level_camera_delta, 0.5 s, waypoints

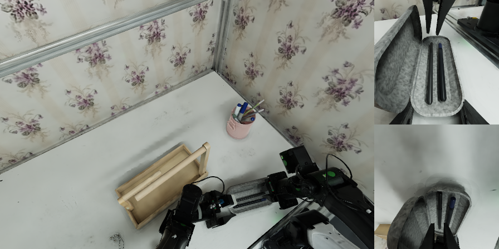R 263 702 167, -31 95 10, 24 18 -95, 13. L 145 747 133, 90 39 22, 24 -1 -97, 61. Camera 758, 0 85 53, 100 0 0

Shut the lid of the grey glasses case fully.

R487446514487474476487 L500500500500500500492
